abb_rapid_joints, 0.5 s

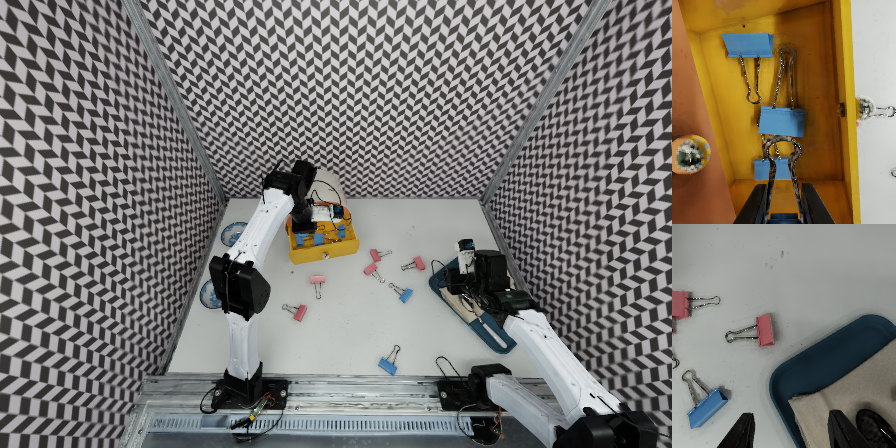R joints 6 55 39 -28 0 0, 295 -276 152, 70 7 -71, 10 -99 0, 46. L joints -19 117 127 -83 5 68, 415 151 216, 22 -17 -96, -97 -7 -21, 20. Camera -103 64 880, 63 1 -78, 1 -100 -1
T_ROB_R: MoveAbsJ [5.9,55.0,38.5,-27.5,-0.1,0.0], vmax, fine, tool0;
T_ROB_R: g_MoveTo 46.2;
T_ROB_L: MoveAbsJ [-18.8,117.1,126.5,-82.8,4.9,67.7], vmax, fine, tool0;
T_ROB_L: g_MoveTo 20.4;

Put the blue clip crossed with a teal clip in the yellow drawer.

T_ROB_R: g_MoveTo 46.3;
T_ROB_L: MoveAbsJ [-17.5,117.1,126.6,-80.7,8.1,70.4], vmax, fine, tool0;
T_ROB_L: g_MoveTo 5.4;
